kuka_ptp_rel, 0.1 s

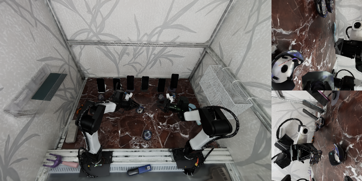R joints 4 95 28 46 -58 62, 334 -140 118, 43 88 -19, 6 -24 -97, 69. L joints -21 106 53 11 53 -46, 338 24 93, 12 -91 -41, -9 -42 90, 19. Camera -122 76 854, 63 -5 -78, -4 -100 3

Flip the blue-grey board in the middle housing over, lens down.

R: PTP_REL {A1 1.34, A2 2.07, A3 1.07, A4 2.89, A5 -0.77, A6 3.03}
R: GRIP(67.9)
L: PTP_REL {A1 0.01, A2 1.20, A3 -1.08, A4 6.08, A5 1.02, A6 -4.43}
L: GRIP(6.2)
